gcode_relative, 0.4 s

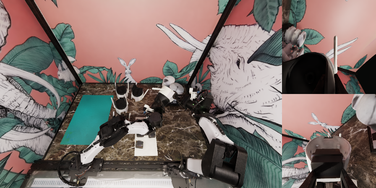R 398 -263 228, 72 65 -24, 11 -46 -88, 41. L 390 -141 211, 99 -8 15, -9 49 87, 16. Camera -56 -34 795, 64 3 -77, 6 -100 1

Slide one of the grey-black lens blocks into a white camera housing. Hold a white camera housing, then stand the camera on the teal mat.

T1 G91 G1 X15.4 Y-20.4 Z7.3 A-3.4 B-4.1 C-5.7 S53.8
T2 G91 G1 X5.3 Y13.6 Z-22.4 A4.2 B2.8 C5.4 S0.0
